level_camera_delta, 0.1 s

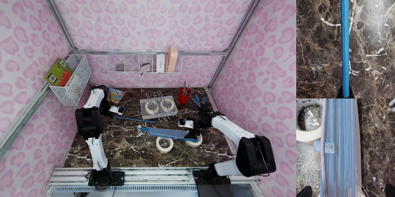R 255 775 365, -49 87 8, 14 -2 99, 89. L -261 765 465, 14 98 -16, -14 -14 -98, 1. Camera 871, 0 77 64, 100 0 0

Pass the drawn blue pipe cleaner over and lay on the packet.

R503480506498500500501 L544485501510495500499
